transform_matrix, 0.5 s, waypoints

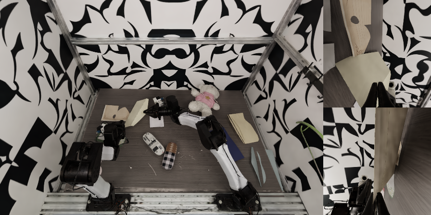R 479 155 96, 7 98 -19, 1 -19 -98, 1. L 401 291 99, 94 -5 -34, 34 -3 94, 0. Camera -123 66 904, 62 -1 -78, 0 -100 1
right matrix: 0.997 0.006 0.073 0.479 -0.071 -0.186 0.980 0.155 0.019 -0.983 -0.185 0.096; gripper: 0.001
left matrix: 0.061 0.343 0.937 0.401 0.998 -0.033 -0.053 0.291 0.013 0.939 -0.344 0.099; gripper: 0.000

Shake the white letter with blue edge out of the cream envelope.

right matrix: 0.995 -0.037 0.091 0.482 -0.097 -0.217 0.971 0.160 -0.016 -0.975 -0.220 0.093; gripper: 0.000
left matrix: 0.100 0.356 0.929 0.403 0.995 -0.042 -0.091 0.291 0.006 0.934 -0.358 0.110
